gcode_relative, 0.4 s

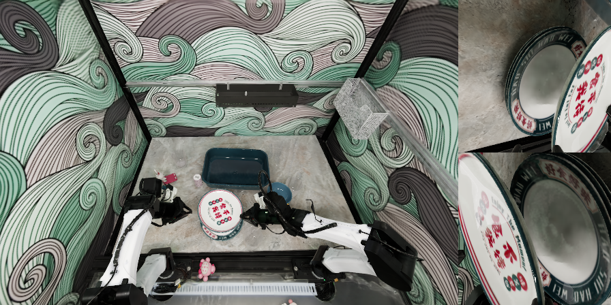R 177 -5 106, 22 79 -57, -21 -53 -82, 4. L 176 224 148, 24 -56 -79, 28 -75 61, 24. Camera -125 53 884, 65 0 -76, 0 -100 0

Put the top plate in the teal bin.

T1 G91 G1 X46.0 Y-2.5 Z4.3 A-1.2 B0.1 C0.3 S0.0
T2 G91 G1 X2.2 Y10.1 Z-32.8 A-4.4 B-1.3 C-2.0 S24.5
